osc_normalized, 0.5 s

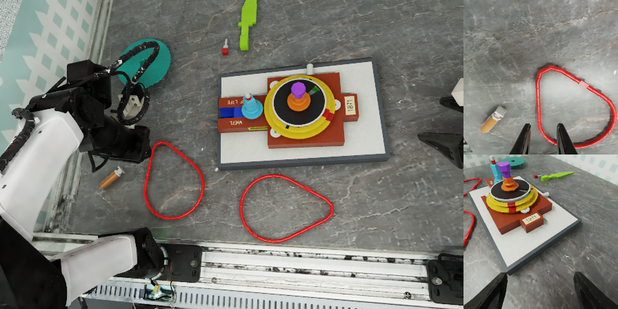R 259 -216 112, 47 75 -47, 84 -54 -1, 71. L 213 340 76, 8 1 -100, -10 -99 -2, 23. Camera -1 3 712, 31 21 -93, 7 -98 -20

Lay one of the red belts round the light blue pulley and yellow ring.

[0.001, 0.000, 0.005, 0.002, -0.004, -0.006, -0.54, -0.015, 0.046, -0.015, 0.006, 0.037, 0.039, 0.52]
